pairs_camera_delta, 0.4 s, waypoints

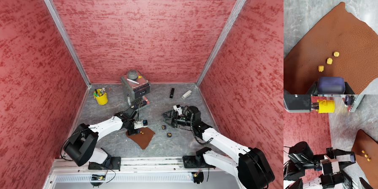R 150 153 761, -90 -7 43, 28 67 69, 65. L -35 265 837, 41 53 75, 14 77 -62, 30. Camera 870, 1 -64 -77

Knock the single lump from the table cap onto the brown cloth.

R: position x=-1 y=-1 z=+0 rotation rx=+0.4 ry=+0.4 rz=-0.3 grip=+1 | L: position x=-23 y=+16 z=+5 rotation rx=-6.9 ry=-29.3 rz=+21.2 grip=-11
